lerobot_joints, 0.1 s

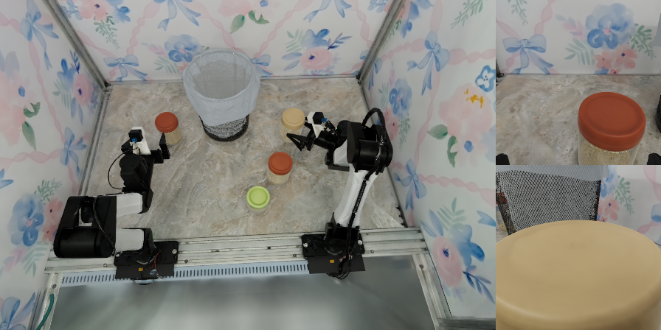R joints -10 120 41 72 -67 -7, 416 -220 90, 54 84 -6, 84 -54 -1, 83. L joints -3 75 11 59 -4 1, 357 297 146, 99 1 -11, 1 -100 -1, 94. Camera -181 -6 938, 47 -3 -88, -5 -100 1
{"right_j1.pos": -10.1, "right_j2.pos": 120.3, "right_j3.pos": 40.9, "right_j4.pos": 72.2, "right_j5.pos": -67.2, "right_j6.pos": -6.6, "right_grip.pos": 88, "left_j1.pos": -2.8, "left_j2.pos": 75.4, "left_j3.pos": 11.3, "left_j4.pos": 58.9, "left_j5.pos": -3.9, "left_j6.pos": 1.0, "left_grip.pos": 100}

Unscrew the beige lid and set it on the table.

{"right_j1.pos": -7.4, "right_j2.pos": 108.6, "right_j3.pos": 38.9, "right_j4.pos": 63.6, "right_j5.pos": -60.0, "right_j6.pos": -9.7, "right_grip.pos": 75, "left_j1.pos": -3.7, "left_j2.pos": 64.1, "left_j3.pos": 16.9, "left_j4.pos": 35.1, "left_j5.pos": 1.4, "left_j6.pos": 0.0, "left_grip.pos": 100}
